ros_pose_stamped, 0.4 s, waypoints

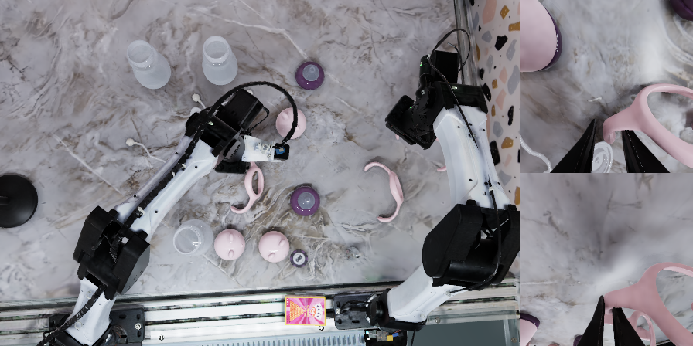R 386 -375 50, 1 -1 -100, -65 -76 0, 11. L 357 -26 19, -3 -21 -98, -99 14 0, 31. Camera 221 -45 943, 10 -2 -99, -6 -100 1
right_pose: {position: {x: 0.3864, y: -0.3753, z: 0.0504}, orientation: {x: 0.938, y: -0.347, z: 0.004, w: 0.002}}
right_gripper: {position: 0.0109}
left_pose: {position: {x: 0.3570, y: -0.0259, z: 0.0190}, orientation: {x: 0.652, y: -0.751, z: 0.069, w: 0.082}}
left_gripper: {position: 0.0310}

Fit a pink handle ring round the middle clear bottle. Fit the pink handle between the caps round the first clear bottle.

right_gripper: {position: 0.0002}
left_pose: {position: {x: 0.3590, y: -0.0259, z: 0.0199}, orientation: {x: 0.660, y: -0.744, z: 0.073, w: 0.078}}
left_gripper: {position: 0.0285}
